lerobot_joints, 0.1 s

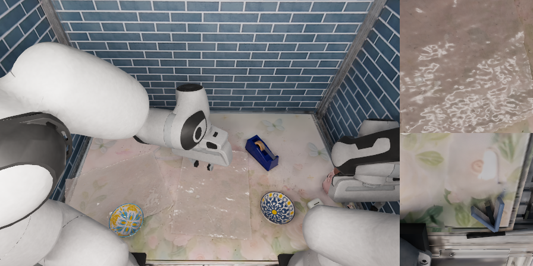R joints -20 -22 -13 -171 -25 119 31, 154 -453 169, -53 -3 -85, 3 -100 1, 72. L joints -26 -11 -15 -153 -23 136 47, 281 33 213, -21 -13 -97, -38 -90 20, 39. Camera -142 41 863, 65 0 -76, 1 -100 0
{"right_j1.pos": -19.7, "right_j2.pos": -21.9, "right_j3.pos": -13.3, "right_j4.pos": -171.0, "right_j5.pos": -25.3, "right_j6.pos": 119.2, "right_j7.pos": 31.2, "right_grip.pos": 92, "left_j1.pos": -25.6, "left_j2.pos": -10.6, "left_j3.pos": -14.9, "left_j4.pos": -153.1, "left_j5.pos": -23.5, "left_j6.pos": 136.0, "left_j7.pos": 46.7, "left_grip.pos": 50}

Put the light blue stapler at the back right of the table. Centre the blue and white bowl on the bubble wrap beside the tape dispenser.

{"right_j1.pos": -23.4, "right_j2.pos": -17.0, "right_j3.pos": -15.4, "right_j4.pos": -171.2, "right_j5.pos": -30.8, "right_j6.pos": 122.4, "right_j7.pos": 30.8, "right_grip.pos": 92, "left_j1.pos": -27.4, "left_j2.pos": -5.3, "left_j3.pos": -16.5, "left_j4.pos": -150.1, "left_j5.pos": -25.5, "left_j6.pos": 138.0, "left_j7.pos": 47.7, "left_grip.pos": 51}
